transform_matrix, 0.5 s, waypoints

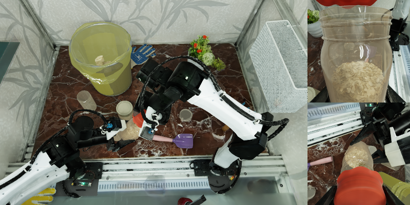R 127 7 297, -8 45 -89, 30 86 41, 65. L 114 70 185, 26 -89 -36, -96 -26 -5, 70. Camera -127 -12 887, 46 -2 -89, -3 -100 1
right matrix: -0.951 0.297 -0.084 0.127 0.229 0.862 0.453 0.007 0.206 0.411 -0.888 0.297; gripper: 0.065
left matrix: 0.047 -0.964 0.261 0.114 -0.364 -0.260 -0.894 0.070 0.930 -0.053 -0.363 0.185; gripper: 0.070

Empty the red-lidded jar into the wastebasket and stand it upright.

right matrix: -0.947 0.313 -0.074 0.139 0.250 0.859 0.446 -0.015 0.204 0.404 -0.892 0.285; gripper: 0.024
left matrix: 0.045 -0.964 0.262 0.114 -0.362 -0.260 -0.895 0.070 0.931 -0.054 -0.361 0.185; gripper: 0.030
